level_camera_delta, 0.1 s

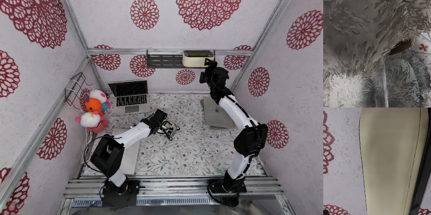R 269 469 716, -11 -1 99, 0 100 1, 92. L -34 766 498, 1 76 64, -52 55 -65, 64. Camera 892, 1 77 64, 100 -1 0

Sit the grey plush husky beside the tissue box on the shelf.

R500500500500500500501 L512429510509496473460
